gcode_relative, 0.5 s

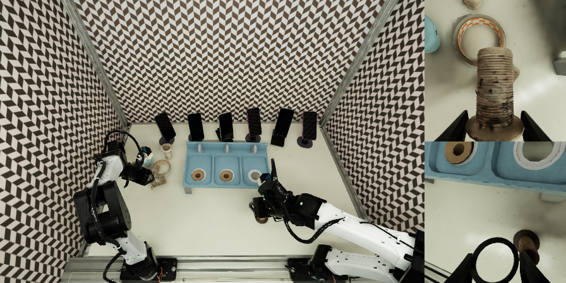R 193 -99 125, 42 32 -85, 19 -95 -27, 47. L 333 357 96, 29 -32 -90, -43 -88 17, 56. Camera -117 67 892, 63 1 -78, 0 -100 -1

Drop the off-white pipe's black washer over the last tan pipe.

T1 G91 G1 X-9.7 Y-5.4 Z-4.7 A-2.6 B-3.1 C-0.7 S32.5
T2 G91 G1 X0.2 Y20.2 Z-11.6 A2.7 B0.3 C1.3 S37.5
